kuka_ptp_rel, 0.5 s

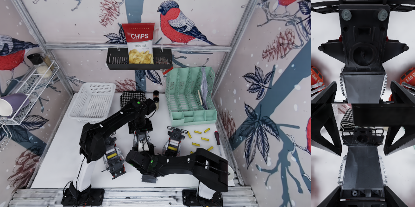R joints 72 96 50 -2 52 41, 241 15 107, 85 16 -49, 18 -98 0, 62. L joints -41 124 117 -83 0 -52, 312 27 125, 0 0 -100, 19 -98 0, 80. Camera -117 -41 903, 64 -2 -77, 1 -100 3

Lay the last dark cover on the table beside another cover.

R: GRIP(20.6)
L: PTP_REL {A1 -0.07, A2 0.10, A3 0.24, A4 -0.14, A5 0.00, A6 -0.06}
L: GRIP(79.1)
